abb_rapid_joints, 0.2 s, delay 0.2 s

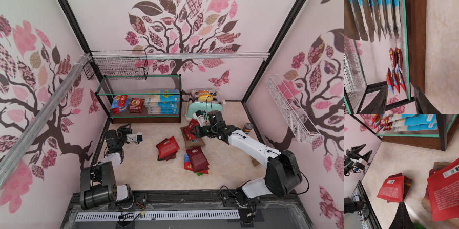R joints 27 85 60 -18 -32 20, 322 -48 184, 33 75 -58, 47 -66 -58, 0. L joints 15 79 26 34 26 100, 384 331 146, 94 -20 -28, -27 9 -96, 42. Camera -123 61 883, 64 0 -77, -2 -100 -1
T_ROB_R: MoveAbsJ [26.6,84.9,59.7,-17.9,-31.5,19.7], vmax, fine, tool0;
T_ROB_R: g_MoveTo 0.0;
T_ROB_L: MoveAbsJ [15.0,78.6,26.1,33.9,25.5,99.5], vmax, fine, tool0;
T_ROB_L: g_MoveTo 41.8;

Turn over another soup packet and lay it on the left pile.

T_ROB_R: MoveAbsJ [32.1,91.2,66.4,-26.5,-20.9,5.5], vmax, fine, tool0;
T_ROB_L: MoveAbsJ [16.9,73.5,20.9,32.3,35.1,94.4], vmax, fine, tool0;
T_ROB_L: g_MoveTo 42.3;
